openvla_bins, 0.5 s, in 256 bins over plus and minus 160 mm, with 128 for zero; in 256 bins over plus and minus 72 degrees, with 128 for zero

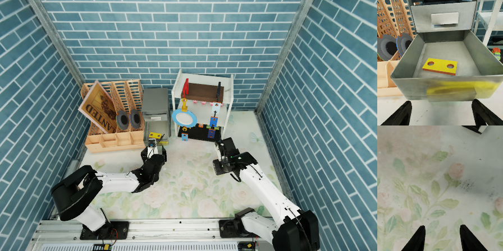R 152 195 822, -11 27 96, 97 -20 17, 45. L -176 118 889, -11 -57 81, 99 -5 10, 76. Camera 894, 1 -64 -77

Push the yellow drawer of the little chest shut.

128 128 128 128 128 128 122 124 85 164 127 128 129 211
